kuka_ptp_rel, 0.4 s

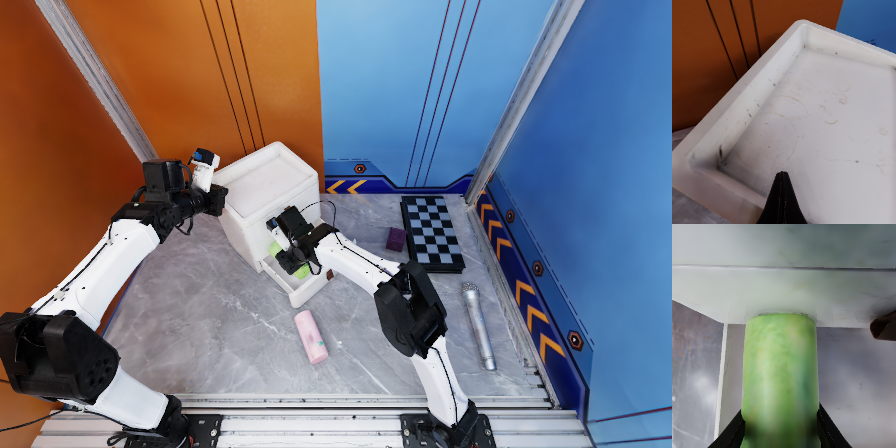R joints 43 125 106 -37 -4 -4, 400 75 102, 36 41 -84, 74 -68 -1, 41. L joints -4 96 88 -24 13 9, 492 232 281, 82 -28 -50, -33 -94 -1, 0. Camera -58 -63 795, 65 0 -76, 0 -100 -1

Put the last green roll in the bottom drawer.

R: PTP_REL {A1 0.15, A2 0.72, A3 -8.06, A4 8.19, A5 0.26, A6 0.13}
R: GRIP(0.0)
L: PTP_REL {A1 0.04, A2 0.02, A3 0.03, A4 -0.03, A5 0.12, A6 0.08}
L: GRIP(0.4)
